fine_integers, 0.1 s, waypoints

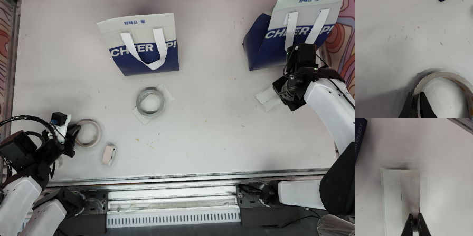R 311 -388 55, 11 -31 -95, -89 -46 5, 8. L 239 313 24, 67 -30 -68, -42 -91 -1, 12. Camera 128 -26 773, 17 0 -99, -4 -100 -1
31086,-38834,5505,24920,-14974,3751,822,23929,31303,2359,26735,-5971,11729,1175

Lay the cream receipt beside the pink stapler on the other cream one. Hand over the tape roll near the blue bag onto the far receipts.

30849,-39112,2820,25268,-14979,4197,0,23159,31117,1771,26827,-5864,11226,0
